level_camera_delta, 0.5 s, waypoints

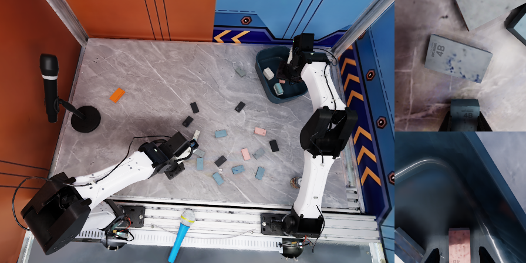R 367 779 502, 10 91 39, 97 0 -24, 41. L -87 801 131, 13 99 10, 58 0 -81, 24. Camera 818, 0 95 31, 100 0 0

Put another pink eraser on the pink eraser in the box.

R455399401505429499501 L490441505501437497489
